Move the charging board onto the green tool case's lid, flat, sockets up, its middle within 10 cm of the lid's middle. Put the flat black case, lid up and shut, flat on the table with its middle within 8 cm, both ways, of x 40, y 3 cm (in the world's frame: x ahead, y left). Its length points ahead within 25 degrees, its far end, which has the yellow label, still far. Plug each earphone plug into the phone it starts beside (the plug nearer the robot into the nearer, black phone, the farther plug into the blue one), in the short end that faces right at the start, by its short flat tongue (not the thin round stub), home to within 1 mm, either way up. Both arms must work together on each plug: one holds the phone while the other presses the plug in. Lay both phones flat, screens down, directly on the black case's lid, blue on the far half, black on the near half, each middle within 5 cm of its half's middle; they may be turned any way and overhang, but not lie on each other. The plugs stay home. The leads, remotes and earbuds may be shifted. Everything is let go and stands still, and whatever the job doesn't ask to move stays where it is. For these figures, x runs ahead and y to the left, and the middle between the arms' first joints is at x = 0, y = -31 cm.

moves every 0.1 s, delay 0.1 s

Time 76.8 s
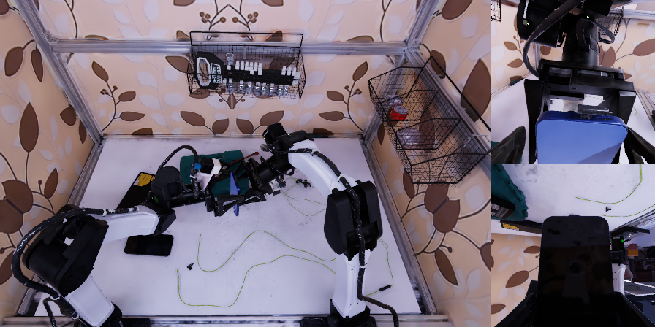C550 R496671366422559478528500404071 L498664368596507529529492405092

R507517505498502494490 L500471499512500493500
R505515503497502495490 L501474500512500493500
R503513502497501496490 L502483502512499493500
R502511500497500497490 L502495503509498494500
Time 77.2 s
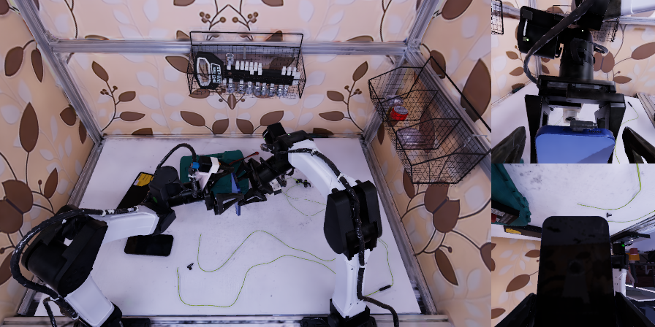C550 R497674367425562479527500404071 L498659368596500529529498404092

R501506500 L503511504506498496500
L504527504502499498500
R500498499 L504533503
R500497499 L503532502
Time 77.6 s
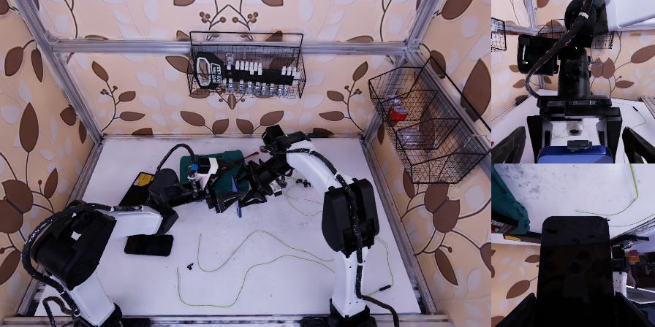C550 R497676368426564478527498404071 L499661369596495528529503404092

R500497500 L502521500
R500497500 L501514500
R500498500 L500512499
L500514500
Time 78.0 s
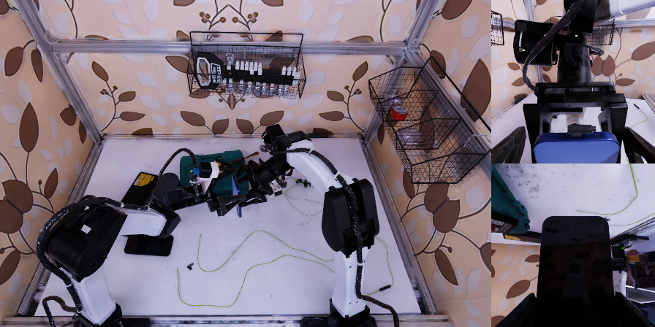C550 R497675368426564478527498404071 L499663369596493528528504404092

L501515500497498501500
L500516500497498501500
L501515501497498502500
L500509501
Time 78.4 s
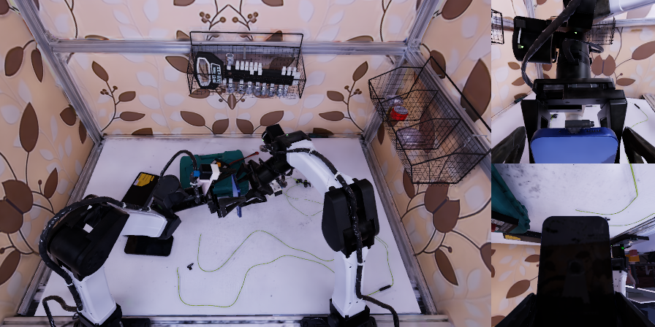C550 R497676368426564478527498404071 L499666369596494529529503404092

L500504501
L500503501
L500503501499500501460
R499499498 L500503500499500500460
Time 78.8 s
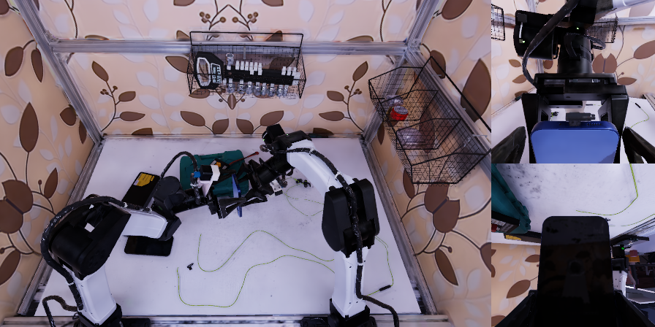C550 R497676368426564478527498404071 L499666369595494530530503405075

R499500499 L500503500499500500476
R499499498 L500502500499500500480
R499499498 L500502500499500501480
L500502500499500501480
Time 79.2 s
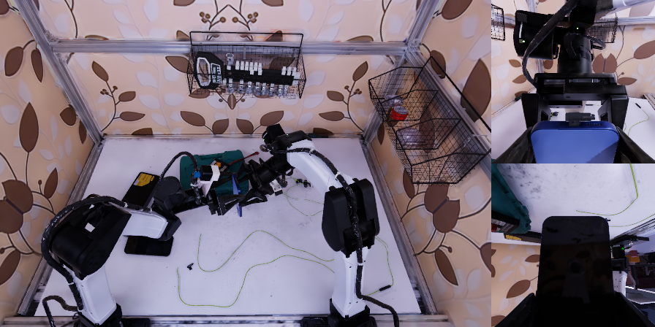C550 R497676368426564478527498404071 L499666369595494530530502405071

L500502500
L500502500
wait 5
R500498500500500501523
R500498500500500501523
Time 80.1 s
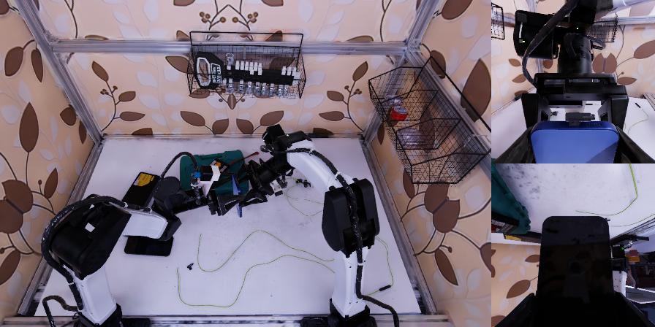C550 R497676368426563478527498404074 L499667369595494530530502405071

R499498500500500501518
R501502501 L500492500504500498490
R503503502502501497500 L500486500506500496490
R503504502502501497500 L500485500507500496490
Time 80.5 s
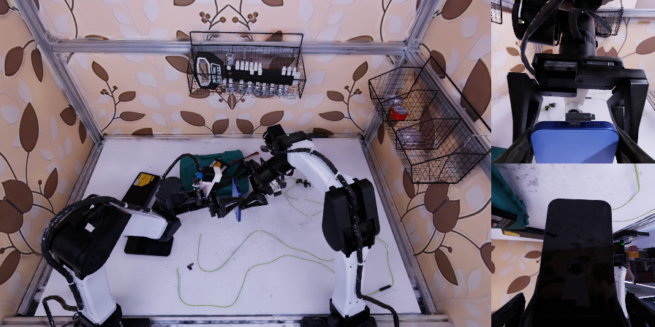C550 R497675367424560477527497404092 L499671369595500530530497405071

R503504502502501497500 L497486499507501496490
R503504502501501497500 L493488498506501497490
R502503502 L484491497504499500490
R501503501 L475494495503498503490
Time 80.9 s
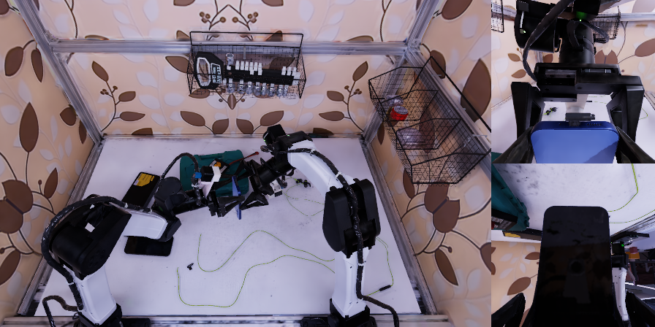C550 R497675367425562478527497404092 L499669369595497530530500405071

L463497500503491513490
L457497504504486523490
L453506510503482537490
L450523515499479548490
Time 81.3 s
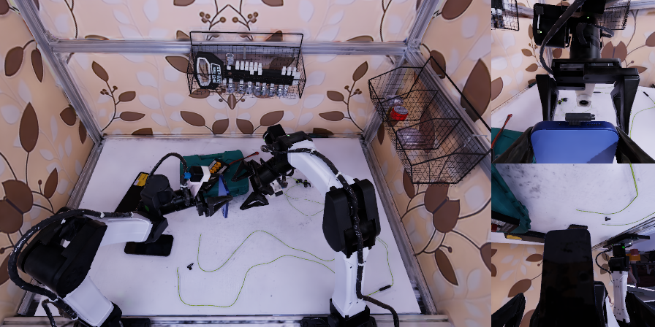C550 R498675368425563478526498403092 L487665369590509542541511409071

L447539521492482557490
L443548522487486563490
L437551518482496566490
L434552513478503568490
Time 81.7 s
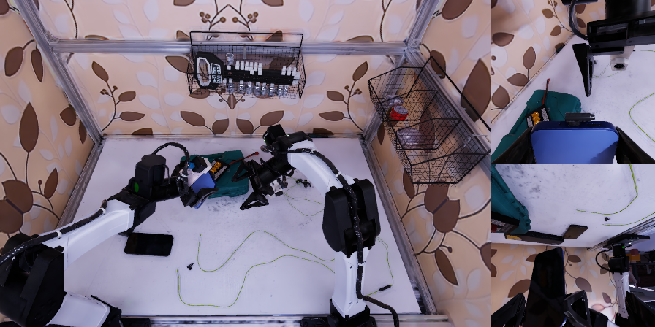C550 R498676368425563478526497403092 L474668379567550555545531417071

L432556507471514565490
L432557499465521562490
L431554492462525552490
L432549488461527544490
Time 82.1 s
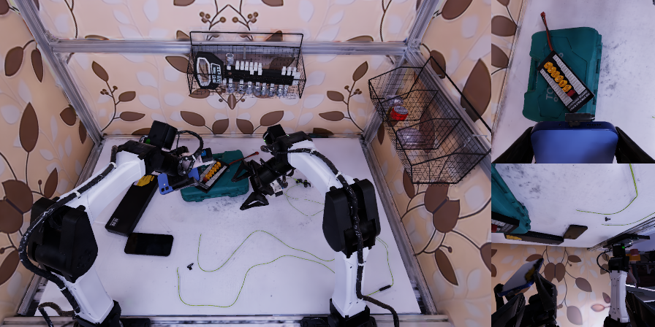C550 R498676368425563478526497403092 L458681392529590533516530406071

L432545488466522531490
L432541492472517522490
L435540495479511513490
L439537503485507507490
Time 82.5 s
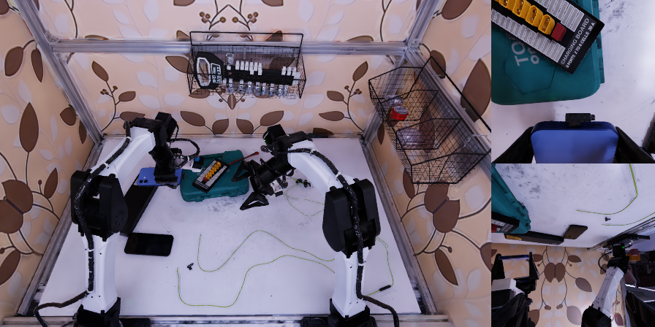C550 R498676368425563478526497403092 L436697399507599507495507400071

L452531504490505504490
L464526504492504502490
L480517498494504501490
L491510495495503500490
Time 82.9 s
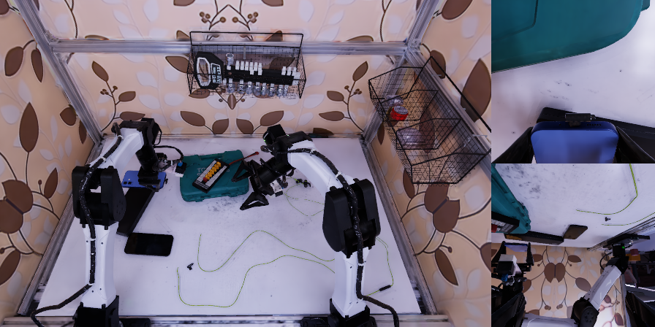C550 R498676368425563478526497403092 L425706402505600503492503400071

L497507491495502499490
L499508488494501499490
L499514484493500499490
L498520480492499499490
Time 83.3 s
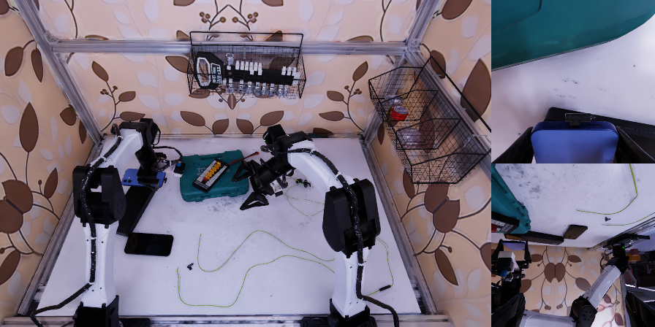C550 R498676368425563478526497403092 L424708404505600505490506401071

R503497501 L498522479492499499490
R506495502 L498518481493499499490
R511489503502499500500 L499512486495499499490
R514484504503497500500 L499509488495499499490
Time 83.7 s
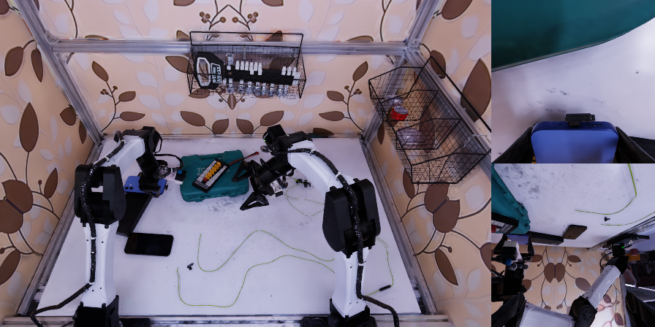C550 R498675367426563477527497404092 L424715402505600502490503401071

R509486504509492500500 L499507488495499499490
R502492501514486500500 L499508488495499499490
R487507495520478499500 L499508488495499499490
R477516493526473498500 L499508488495499499490
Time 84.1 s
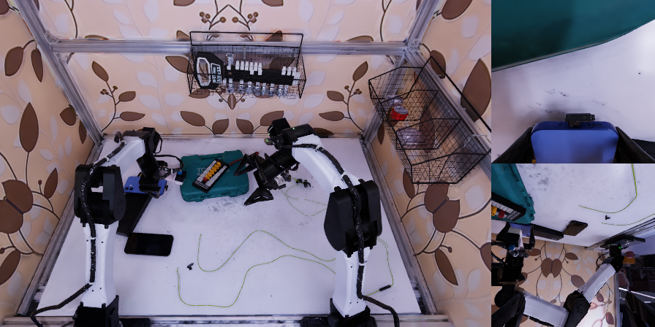C550 R500670368426564479535509407092 L424715402505600503490503401071

R467523492530469497500 L499508488495499499490
R465526495533467497500 L499508487495499499490
R466527500535467498500 L499508488494499499523
R467526503535467499500 L499508488494499499523
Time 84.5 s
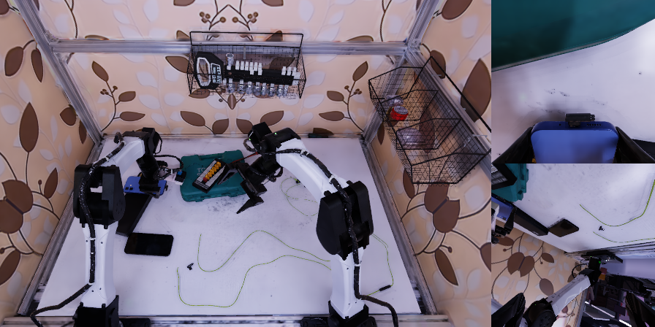C550 R489675362434571474562532428092 L424715402505600504490504401074

R466525504536466500500 L500506492494499499519
R465524504536466500500 L500502498494499499500
R464524504536465500500 L500494499495499499500
R464524504536465501500 L500487499497499499500
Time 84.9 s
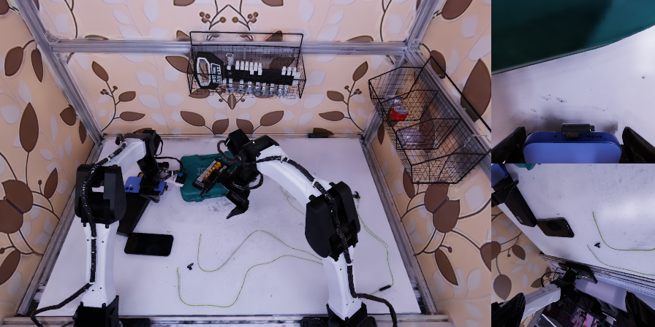C550 R479680358441577476580550466092 L424718402505600501489502401092

R463523505536465501500 L499475495497499499500
R464524505535465501500 L499466494
R462523506535464501500 L500459496
R462523506535464501500 L500458495
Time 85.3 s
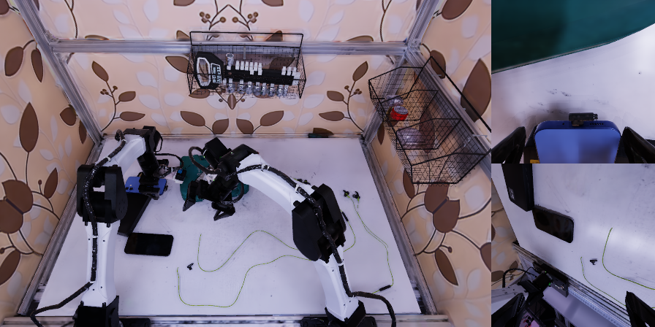C550 R468686355447582480582556511092 L424712403505600501490502401092

R462523505535464501500 L500463492497500499500
R462523504535464502500 L499468490497500499500
R460522504534463502500 L497475487496499499500
R459522505534463502500 L494477486496498499500
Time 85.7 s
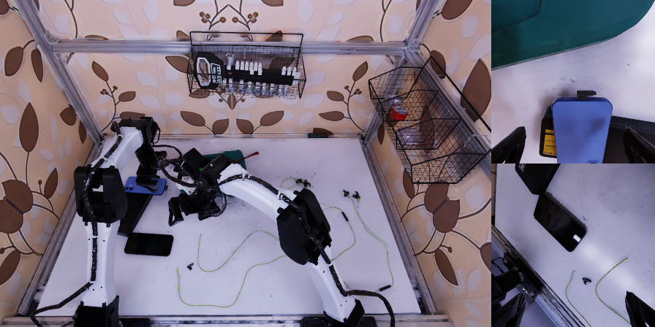C550 R458691353451586486569548554092 L424705403505600501490501401092

R458522505535463502500 L484474482497496499500
R459523504535463501500 L476470479499494499500
R458522504534463501500 L467469473500491499500
R457522505534463501500 L464467471502490499500
